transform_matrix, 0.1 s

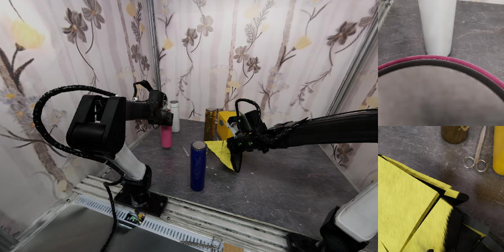R 276 -1 145, 60 45 -66, 60 -80 1, 9. L 354 352 185, 81 12 -57, 14 -99 0, 63. Camera -283 25 536, 84 25 -48, 29 -96 0
right matrix: 0.525 0.600 0.603 0.276 0.402 -0.800 0.446 -0.001 0.750 0.009 -0.661 0.145; gripper: 0.009
left matrix: 0.565 0.140 0.813 0.354 0.077 -0.990 0.117 0.352 0.821 -0.004 -0.571 0.185; gripper: 0.063

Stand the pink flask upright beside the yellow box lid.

right matrix: 0.526 0.599 0.603 0.276 0.401 -0.800 0.446 -0.001 0.750 0.007 -0.662 0.145; gripper: 0.000
left matrix: 0.513 0.140 0.847 0.362 0.068 -0.990 0.122 0.353 0.856 -0.005 -0.518 0.197; gripper: 0.022
